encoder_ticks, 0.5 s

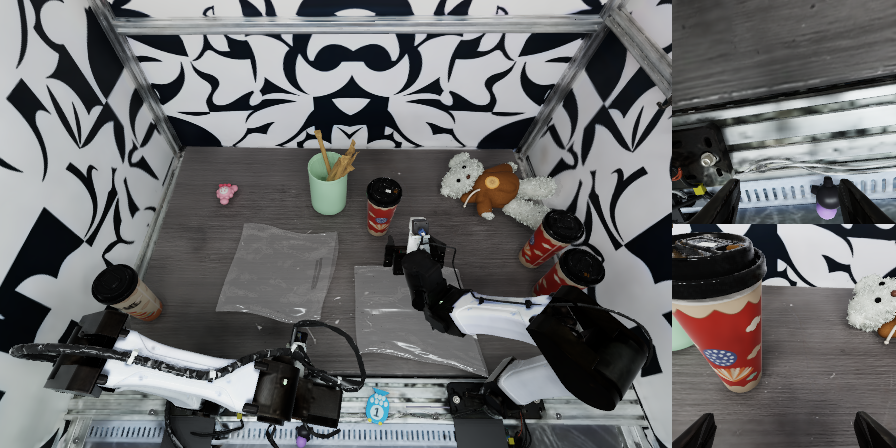R joints 42 86 27 33 39 14, 342 -138 111, 94 1 -34, 2 -100 4, 88. L joints -98 71 46 -67 -8 -87, 1 136 72, 14 4 -99, -18 -98 -7, 61. Camera -87 41 854, 54 0 -84, 1 -100 0
2523,3028,2358,2429,2487,2208,88,937,2861,2568,1290,1959,1059,61

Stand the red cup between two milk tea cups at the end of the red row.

2537,3077,2403,2460,2421,2185,89,866,2913,2613,1319,2036,1031,60
